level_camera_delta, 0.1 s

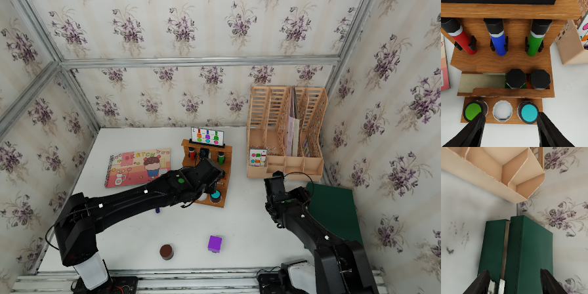R 301 768 404, 69 52 49, 60 -80 0, 51. L -59 707 453, 12 71 70, 98 0 -18, 57. Camera 873, 0 76 65, 100 0 0

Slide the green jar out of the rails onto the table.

R500500500500500500501 L509517521497503501501
